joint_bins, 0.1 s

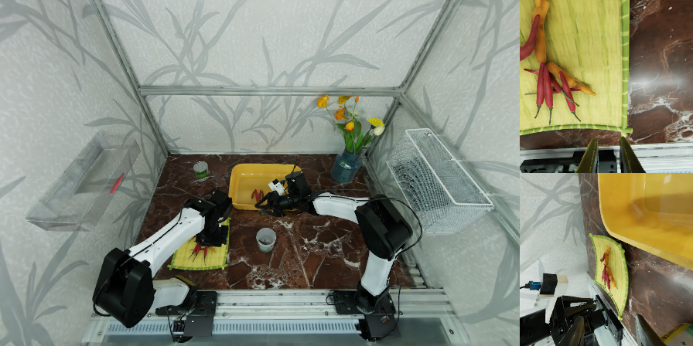R joints 34 107 64 2 -47 57, 309 50 132, 2 89 -45, -1 -45 -89, 43. L joints -26 74 52 -67 -1 -24, 176 215 105, 1 0 -100, -5 -100 0, 18. Camera -128 59 868, 64 -1 -76, 0 -100 0

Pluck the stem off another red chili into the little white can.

132 124 113 153 127 142 120 143 121 119 129 127 145 51
